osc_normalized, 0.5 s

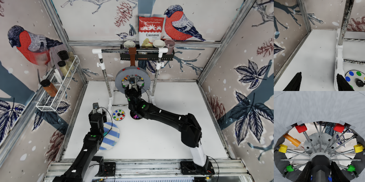R 446 97 302, 100 2 -9, 2 -100 9, 32. L 319 339 169, 89 28 -35, 26 -96 -11, 58. Camera -93 87 894, 63 -2 -77, -1 -100 1

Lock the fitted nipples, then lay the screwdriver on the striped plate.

[0.006, -0.001, -0.002, -0.006, 0.009, 0.003, 1.00, 0.001, 0.000, 0.009, 0.001, -0.004, 0.004, -0.17]
